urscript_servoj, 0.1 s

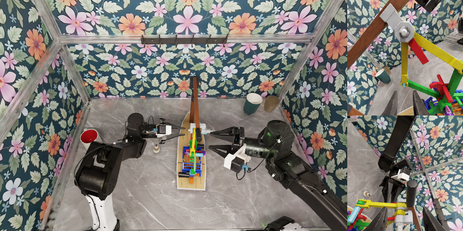R joints 23 59 50 0 -52 -74, 237 -63 339, 25 96 -11, 41 0 91, 49. L joints -15 109 56 63 76 22, 353 34 227, -5 -100 2, -85 3 -52, 22. Camera -107 72 900, 63 -1 -78, -1 -100 0
servoj([0.4016, 1.0215, 0.8733, -0.0022, -0.9114, -1.2904]) # right
rq_move(124) # right
servoj([-0.2640, 1.8959, 0.9779, 1.0989, 1.3335, 0.3775]) # left
rq_move(195) # left

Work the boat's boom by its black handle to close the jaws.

servoj([0.4194, 1.0262, 0.9008, -0.0101, -0.8515, -1.2516]) # right
rq_move(121) # right
rq_move(194) # left
